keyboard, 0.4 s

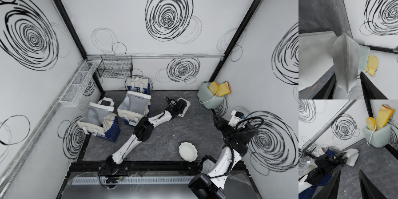R 432 616 365, -15 26 95, 83 56 -2, 42. L 298 776 591, 54 44 72, 27 -90 35, 50. Camera 900, 0 77 64, 100 0 0

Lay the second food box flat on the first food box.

R> x1 L> s1 x4
